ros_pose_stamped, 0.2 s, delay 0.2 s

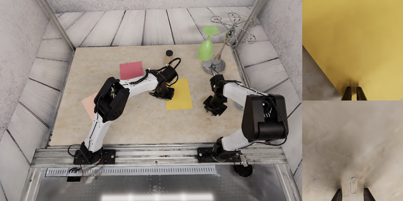R 225 -307 16, -4 -3 -100, -72 -69 5, 29. L 318 -76 16, 7 -30 -95, -38 -89 25, 5. Camera -122 9 825, 47 1 -88, -1 -100 -2
right_pose: {position: {x: 0.2248, y: -0.3066, z: 0.0163}, orientation: {x: 0.920, y: -0.392, z: -0.010, w: 0.021}}
right_gripper: {position: 0.0288}
left_pose: {position: {x: 0.3183, y: -0.0756, z: 0.0158}, orientation: {x: 0.969, y: -0.188, z: 0.064, w: 0.144}}
left_gripper: {position: 0.0054}

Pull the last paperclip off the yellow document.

right_pose: {position: {x: 0.2270, y: -0.3018, z: 0.0231}, orientation: {x: 0.923, y: -0.384, z: -0.005, w: 0.006}}
right_gripper: {position: 0.0292}
left_pose: {position: {x: 0.3092, y: -0.0690, z: -0.0121}, orientation: {x: 0.974, y: -0.190, z: 0.041, w: 0.118}}
left_gripper: {position: 0.0044}
